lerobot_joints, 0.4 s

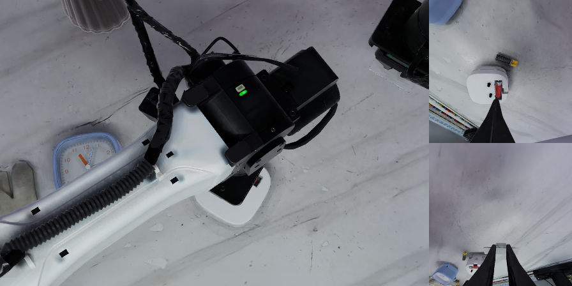R joints 12 115 102 -74 0 42, 381 -212 111, 1 1 -100, -49 -87 -1, 15. L joints -51 122 106 -74 0 -112, 258 -17 88, 0 -1 -100, 87 -49 0, 0. Camera 154 0 753, 19 1 -98, 4 -100 0
{"right_j1.pos": 12.4, "right_j2.pos": 115.5, "right_j3.pos": 101.7, "right_j4.pos": -74.3, "right_j5.pos": -0.5, "right_j6.pos": 42.2, "right_grip.pos": 15, "left_j1.pos": -50.8, "left_j2.pos": 121.6, "left_j3.pos": 106.0, "left_j4.pos": -73.7, "left_j5.pos": 0.0, "left_j6.pos": -111.7, "left_grip.pos": 0}

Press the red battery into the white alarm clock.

{"right_j1.pos": 12.4, "right_j2.pos": 115.5, "right_j3.pos": 101.7, "right_j4.pos": -74.3, "right_j5.pos": -0.5, "right_j6.pos": 42.2, "right_grip.pos": 0, "left_j1.pos": -50.9, "left_j2.pos": 122.4, "left_j3.pos": 107.5, "left_j4.pos": -74.6, "left_j5.pos": 0.1, "left_j6.pos": -111.8, "left_grip.pos": 0}
